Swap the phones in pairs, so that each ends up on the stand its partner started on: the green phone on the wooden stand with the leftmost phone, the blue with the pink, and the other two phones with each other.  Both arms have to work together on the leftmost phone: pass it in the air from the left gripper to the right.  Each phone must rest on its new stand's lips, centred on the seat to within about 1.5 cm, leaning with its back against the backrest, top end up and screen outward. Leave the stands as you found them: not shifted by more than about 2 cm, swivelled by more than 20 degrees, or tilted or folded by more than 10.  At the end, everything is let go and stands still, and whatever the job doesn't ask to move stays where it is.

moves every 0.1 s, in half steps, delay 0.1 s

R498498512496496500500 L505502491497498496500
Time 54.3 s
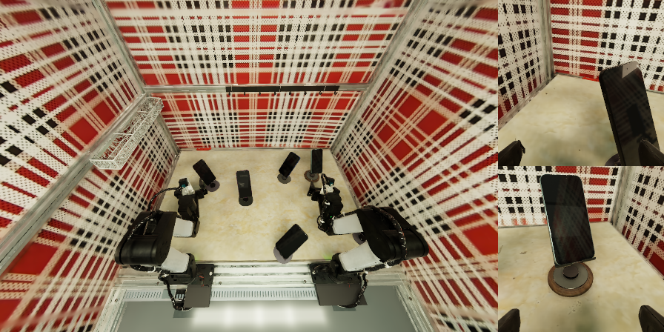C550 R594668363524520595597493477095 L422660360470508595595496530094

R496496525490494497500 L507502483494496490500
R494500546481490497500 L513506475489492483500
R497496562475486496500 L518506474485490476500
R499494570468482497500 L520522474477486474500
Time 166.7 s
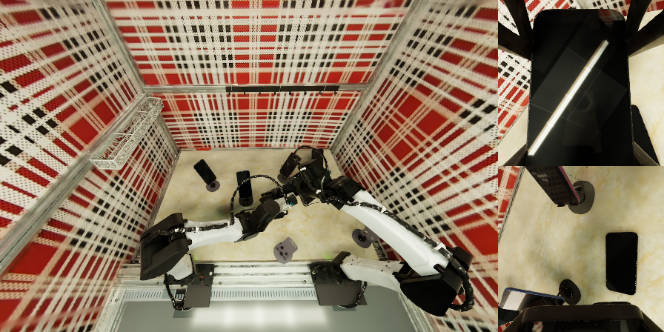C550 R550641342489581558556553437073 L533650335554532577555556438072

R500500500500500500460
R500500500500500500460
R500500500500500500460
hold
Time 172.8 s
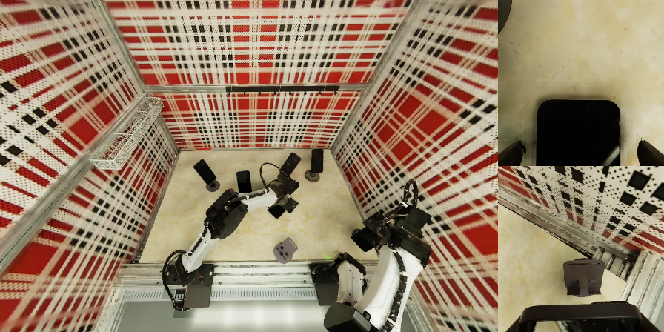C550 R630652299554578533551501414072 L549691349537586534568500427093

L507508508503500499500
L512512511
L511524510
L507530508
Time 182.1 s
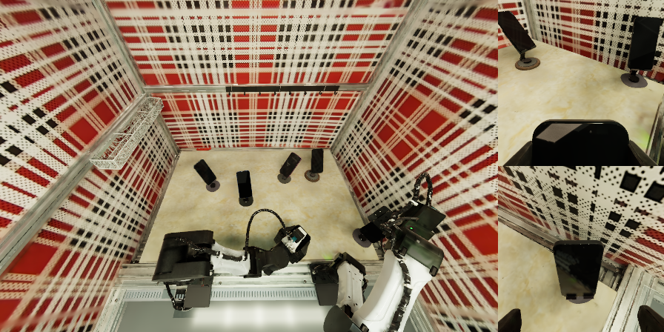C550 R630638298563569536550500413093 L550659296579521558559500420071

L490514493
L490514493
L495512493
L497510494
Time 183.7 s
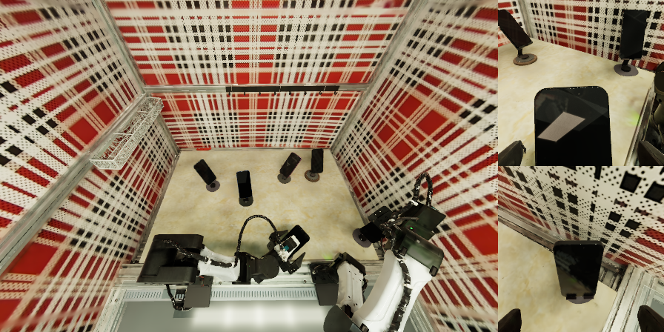C550 R630638298563569536550500413093 L542659288581521555556502417092

L430454470498492499500
L441476483498490504500
L462502498498490508500
L475514505498490508500
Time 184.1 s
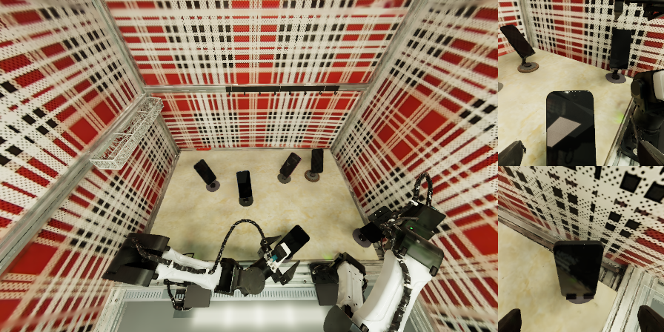C550 R630638298563569536550500413093 L533649280582518554555500416092

L484510510499492506500
L486504509498492504500
L489500508497494501500
L492496507498494499500
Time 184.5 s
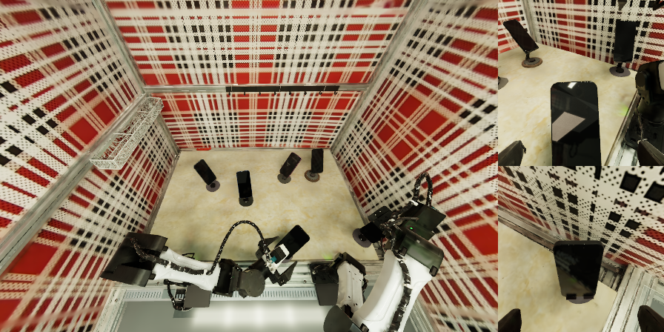C550 R630638298563569536550500413093 L531651281581521555556503417092

L493494505
L495496504
hold
hold
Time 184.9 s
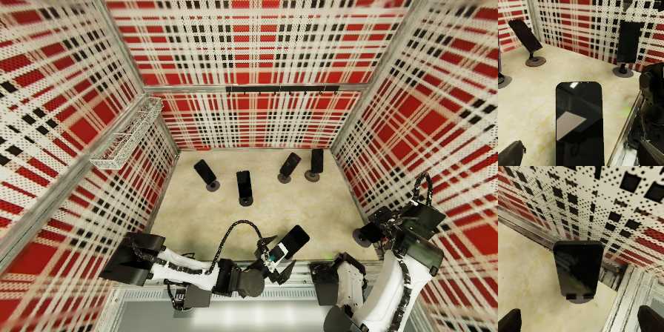C550 R630638298563569536550500413093 L530651281579521557558502419092

hold
hold
hold
hold
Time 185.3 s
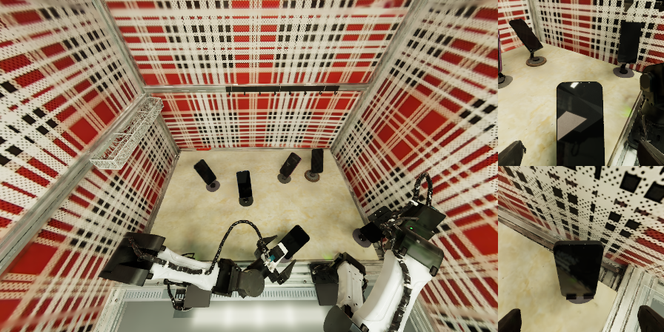C550 R630638298563569536550500413093 L530651281579521557558502419092

hold
hold
hold
hold
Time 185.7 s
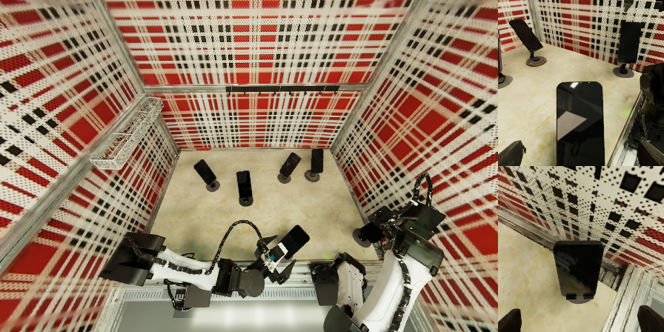C550 R630638298563569536550500413093 L530651281579521557558502419092

hold
hold
hold
hold
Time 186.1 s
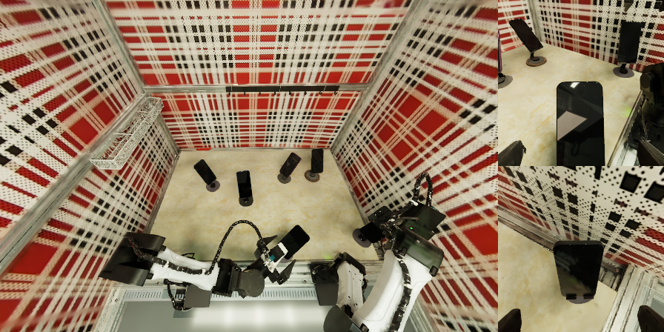C550 R630638298563569536550500413093 L530651281579521557558502419092

done
